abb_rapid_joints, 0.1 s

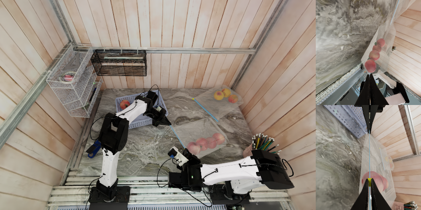R joints 86 85 46 -49 68 34, 171 -88 146, 92 -6 -39, 27 -60 75, 7. L joints -26 121 98 -54 55 -42, 339 -11 147, -24 -79 -57, 29 -61 74, 2. Camera -117 72 882, 63 -2 -77, -2 -100 1
T_ROB_R: MoveAbsJ [86.4,85.4,45.8,-48.9,68.2,34.1], vmax, fine, tool0;
T_ROB_R: g_MoveTo 6.9;
T_ROB_L: MoveAbsJ [-25.6,121.0,97.5,-53.8,54.8,-42.4], vmax, fine, tool0;
T_ROB_L: g_MoveTo 1.5;

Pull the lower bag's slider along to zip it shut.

T_ROB_R: MoveAbsJ [95.0,87.3,47.6,-74.4,66.6,62.9], vmax, fine, tool0;
T_ROB_R: g_MoveTo 0.0;
T_ROB_L: MoveAbsJ [-25.5,120.1,96.1,-51.6,54.2,-43.6], vmax, fine, tool0;
T_ROB_L: g_MoveTo 0.0;
